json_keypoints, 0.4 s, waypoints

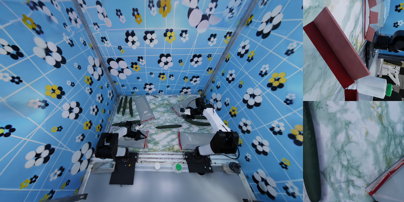R 312 -224 183, 28 53 -80, 96 -12 25, 56. L 144 137 86, -9 -94 -34, -4 -34 94, 1. Camera -135 45 915, 65 3 -76, 1 -100 -4
{"right": {"points": [278.2, -288.2, 278.6, 275.2, -219.6, 173.1, 348.0, -228.6, 192.4]}, "left": {"points": [155.0, 248.9, 126.9, 143.8, 133.0, 96.0, 144.7, 140.1, 76.1]}}

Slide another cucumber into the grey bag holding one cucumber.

{"right": {"points": [317.0, -384.2, 300.2, 294.4, -336.5, 186.0, 369.5, -342.3, 193.8]}, "left": {"points": [155.1, 248.9, 126.8, 143.9, 133.1, 95.7, 144.7, 139.8, 76.9]}}
